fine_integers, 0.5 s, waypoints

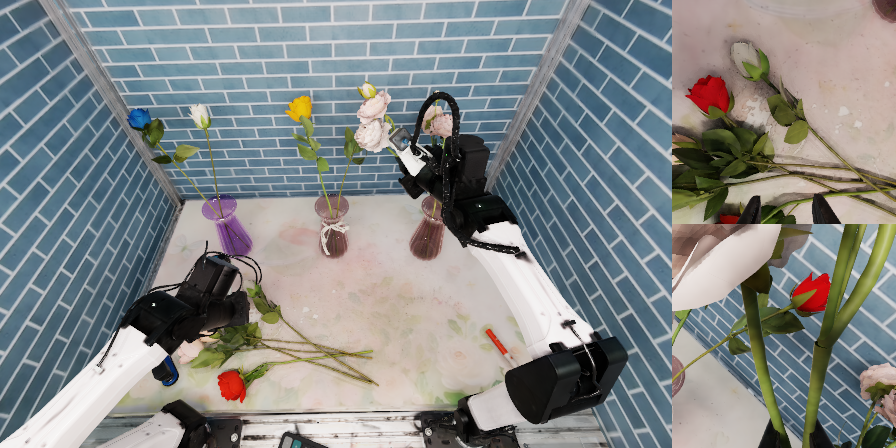R 476 -179 412, 90 37 -23, 43 -73 52, 14. L 232 203 189, 45 -11 -88, 6 -99 16, 30. Camera -60 -25 846, 63 0 -78, -2 -100 -2
47601,-17887,41246,21182,10922,18708,1385,23176,20251,18948,29185,1479,6946,2972

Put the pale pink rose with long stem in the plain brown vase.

51717,-24721,29616,23399,7107,20717,0,23400,11819,11163,29413,11616,3731,3000
